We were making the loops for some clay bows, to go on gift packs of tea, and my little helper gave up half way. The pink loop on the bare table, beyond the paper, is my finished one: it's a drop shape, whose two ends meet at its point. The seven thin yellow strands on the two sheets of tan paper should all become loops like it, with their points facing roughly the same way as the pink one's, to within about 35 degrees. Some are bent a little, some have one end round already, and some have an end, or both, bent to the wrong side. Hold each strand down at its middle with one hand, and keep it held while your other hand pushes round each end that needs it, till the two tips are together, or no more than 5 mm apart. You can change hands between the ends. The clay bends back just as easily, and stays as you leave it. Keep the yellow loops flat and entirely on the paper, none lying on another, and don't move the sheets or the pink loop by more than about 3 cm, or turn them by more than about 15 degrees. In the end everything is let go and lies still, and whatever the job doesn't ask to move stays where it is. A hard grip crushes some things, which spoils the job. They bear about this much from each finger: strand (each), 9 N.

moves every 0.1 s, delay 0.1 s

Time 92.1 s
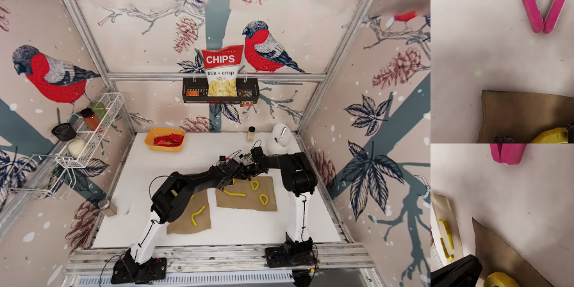C548 R524715379418557505557582503000 L513715377498583555600501503000

L500502499
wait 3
L502500494
L503500488
L503500489
L503497493
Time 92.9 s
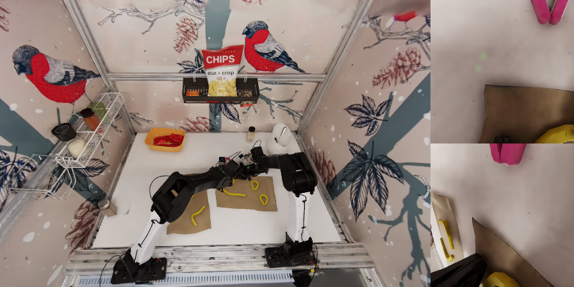C548 R524715379418557505557582503000 L512717376497583555600502503000

L503497493
L503497493
L503497493
L502497493
L503497493
L502497493
L504497491
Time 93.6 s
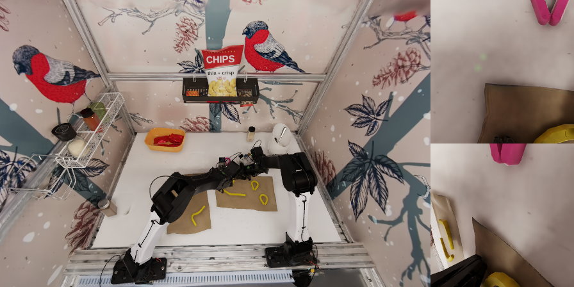C548 R524715379418557505557582503000 L512717376496583556600501504000

L505497489
L504497490499500501514
L503497491500500501509
L500497493500499501514
L495498495500499501506
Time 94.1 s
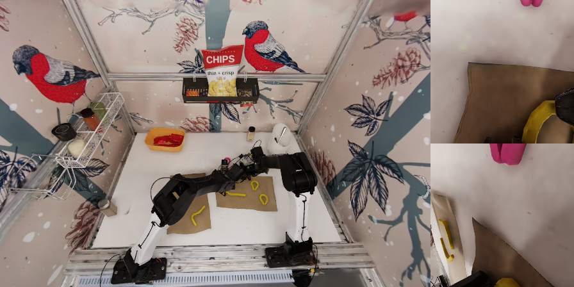C548 R524715379418557505557582503000 L515716371498583555600501503012

L494498495500499501505
L493498495
L494498494
L494498494
L494498497
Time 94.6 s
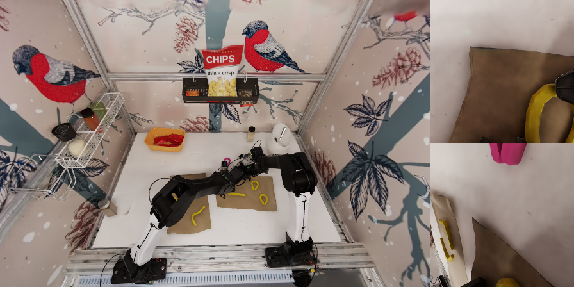C548 R524715379418557505557582503000 L515716368498584555600501503017

L495498500
L496498502500499501538
L496498503500499501538
L494498503500498501519
L494497505
